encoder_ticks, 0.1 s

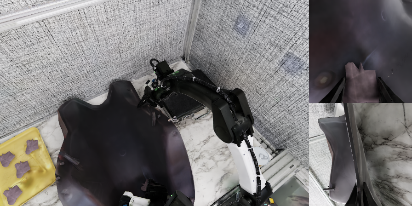R joints 4 136 112 -44 -53 43, 515 -140 111, 18 80 -57, -39 -47 -79, 8. L joints -71 101 55 -19 -38 -116, 215 -14 65, 68 -11 -72, 55 -57 61, 50. Camera 152 -2 752, 46 -27 -85, -51 -86 -1
2091,3592,3317,1545,1442,2536,8,1241,3202,2677,1834,1616,732,50

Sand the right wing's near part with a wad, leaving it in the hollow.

2091,3592,3317,1545,1442,2535,1,1236,3218,2674,1881,1659,732,11
